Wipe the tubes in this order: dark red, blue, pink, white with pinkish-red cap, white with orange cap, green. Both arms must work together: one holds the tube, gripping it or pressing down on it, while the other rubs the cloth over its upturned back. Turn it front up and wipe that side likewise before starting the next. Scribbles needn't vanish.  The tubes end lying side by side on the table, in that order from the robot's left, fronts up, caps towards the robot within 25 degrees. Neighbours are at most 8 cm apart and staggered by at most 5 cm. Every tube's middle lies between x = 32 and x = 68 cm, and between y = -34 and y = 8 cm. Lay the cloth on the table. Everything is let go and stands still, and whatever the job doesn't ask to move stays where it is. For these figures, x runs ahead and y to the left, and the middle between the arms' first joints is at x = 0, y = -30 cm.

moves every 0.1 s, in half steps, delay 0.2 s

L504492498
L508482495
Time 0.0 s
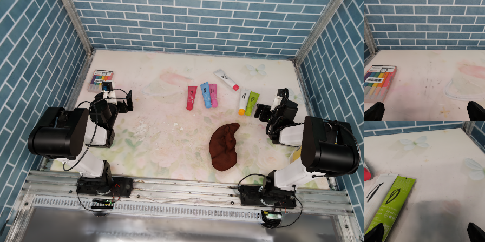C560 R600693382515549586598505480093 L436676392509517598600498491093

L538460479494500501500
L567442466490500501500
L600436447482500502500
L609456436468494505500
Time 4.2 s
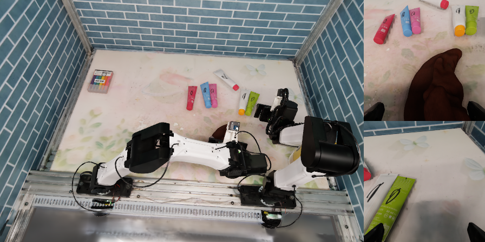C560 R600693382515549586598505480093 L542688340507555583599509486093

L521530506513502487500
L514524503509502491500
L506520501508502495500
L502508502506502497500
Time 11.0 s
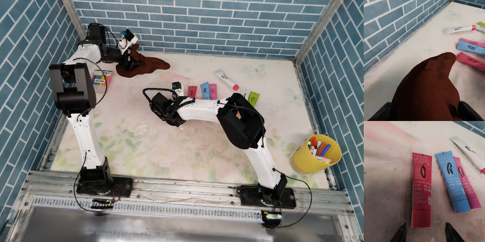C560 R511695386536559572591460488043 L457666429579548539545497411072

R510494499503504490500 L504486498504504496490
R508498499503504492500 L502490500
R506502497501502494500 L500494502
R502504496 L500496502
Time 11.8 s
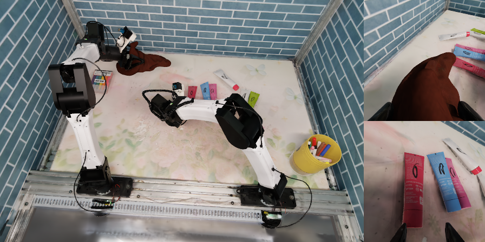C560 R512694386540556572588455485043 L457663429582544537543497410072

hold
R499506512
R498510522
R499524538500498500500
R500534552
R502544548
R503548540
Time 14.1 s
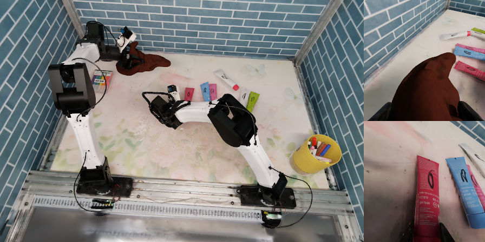C560 R504701388530557577587451502028 L457663429581544538543498410071

R394414457503448510490
R421434471503460508490
R455450488503474506490
R474456496503484508490
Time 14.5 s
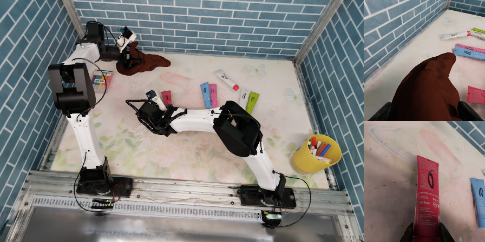C560 R485692379506559581584453528028 L457663429581544538543498410071

R484454501505492510490
R486452503507496511490
R488452503507496511490
R488452503507496513490
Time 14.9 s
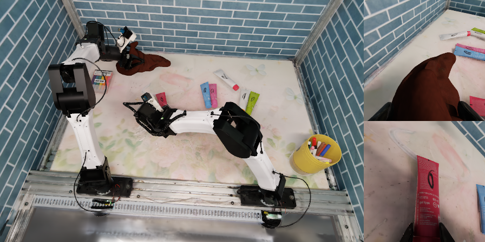C560 R484692378503560580581452533028 L457663429581544538543498410071

R490456503507498511490
R490466503505498510490
R494484503503500506490
hold
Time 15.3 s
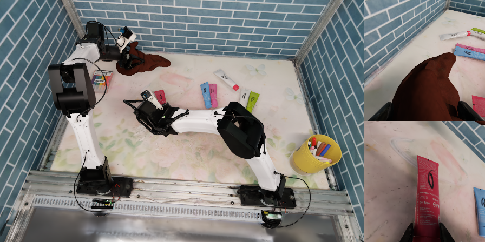C560 R482686378499558582583455533028 L457663429581544538543498410071

R500506500
R500504500
R500504500
R500504500
R500504500
hold
R500504500
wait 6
L510500481500502500490
L521502464500506500490
L545504420500512500490
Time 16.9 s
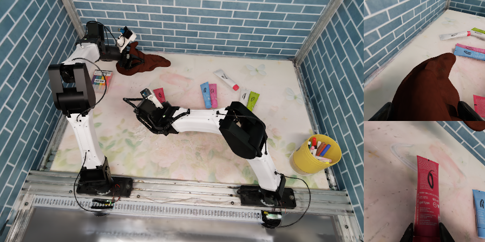C560 R482686378499558582583455533028 L457663429581544538543498410071

L565502386500518500490
L583514364502522500490
R500504500 L587522364504524500490
R500504500 L567550392504520498490
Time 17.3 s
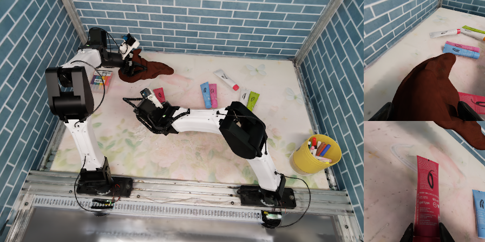C560 R482686379499558582583455533028 L465664414583545532537496407071

R500504500 L548570422502514498490
L525568462502508498490
L513556483
R498496502 L501534508
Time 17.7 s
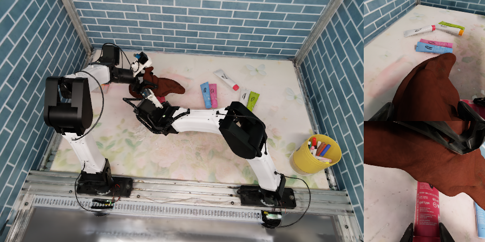C560 R482687378499559581583455533028 L474672398586545524528497404071

R498490502 L494534521
R498490502 L485538539
R498490502 L479540556
R498490502 L476534546494500501490
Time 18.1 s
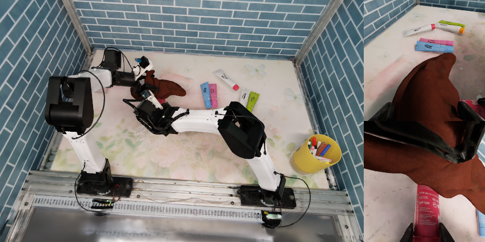C560 R482688378499559581583455534028 L475674401586544525528501404071

R498490502 L480524524490502499490
R500492502 L497514484488504497490
R500492502 L510506457488504497490
R502494500 L518508434486502497490
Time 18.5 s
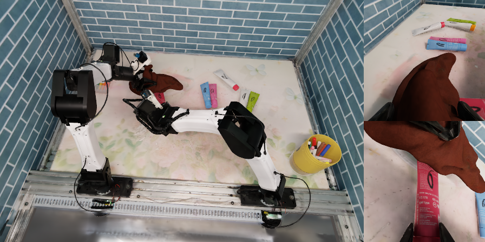C560 R482687378499558581583455533028 L472674409586544527528504404071

R502494500 L525502418488502497490
R502494504 L521508436488502497490
R504494506 L515520463490502497490
R504494504 L497532508490500499490
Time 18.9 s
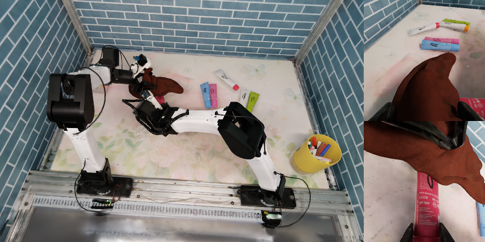C560 R482687378499558581583455534028 L474673401586544526527502404071

R502494504 L485540533490498499490
R502496502 L475538562490500499490
R502496502 L464536577488500499490
R502496500498500504490 L459506580488500499490
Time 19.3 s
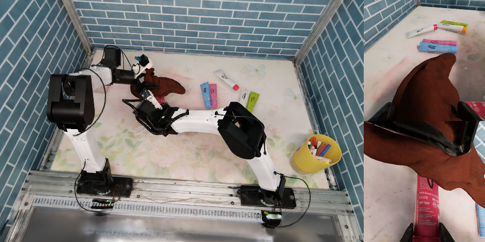C560 R482687378499558581583455533028 L474674406586543526527503404071

R502498500497500506490 L462480572486502497490
R500504498486500527490 L469460559484504495490
R498510496476500546490 L472458551481506494490
R497520494462500573490 L480486526475504494490
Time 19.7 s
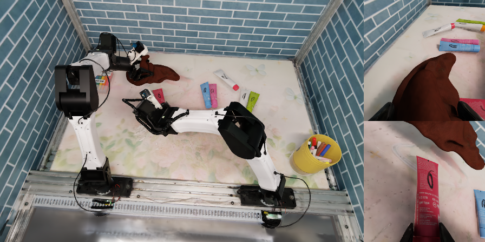C560 R481686378497558582585458533028 L467667424585544530529509405071

R495530492452502592490 L486512505471504494490
R485536487443502609490 L495536484469504495490
R472536482442502617490 L498540482473504494490
R462530479440502624490 L498540482477502494490
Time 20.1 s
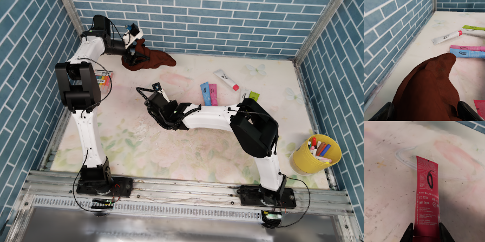C560 R485688380478566572595499531028 L464659430585544529528508404071

R456522476443502627490 L499534486481502494490
R454508478445504631490 L499532490483502493490
R454496480447504633490 L499532490483502493490
R456494480449506633490 L499530492488502495490
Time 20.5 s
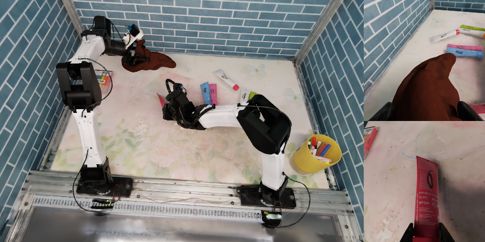C560 R485695379448561559581556514028 L464661429585545527528504404070

R460508479449506629490 L498520496492502497490
R468520477454504614490 L500506496
R478520476459502602490
R486518473468498573490 L500496500
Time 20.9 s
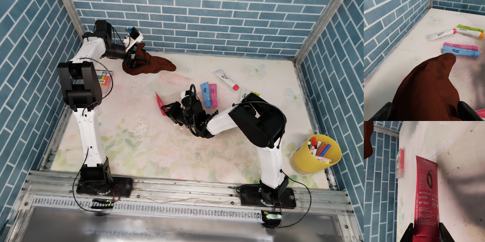C560 R480695380425532557533594490028 L464665428586545523527497404070

R494516472478494546490 L500496502
R498514472486490525519 L500496502
R498518474493490513519
R498524474496488504515
